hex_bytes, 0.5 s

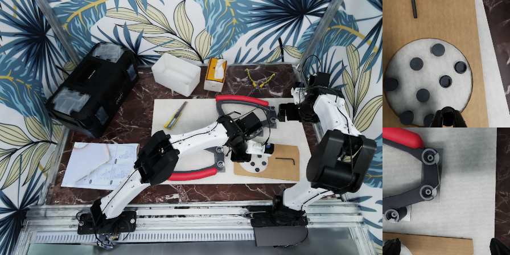R 390 758 474, 0 95 32, 100 1 -1, 92. L 214 831 332, 46 88 -11, -21 -2 -98, 13. Camera 887, -1 87 49, 100 1 0

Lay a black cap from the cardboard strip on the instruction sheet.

8008008008008008000003D58AF58F95B7F4582EEF
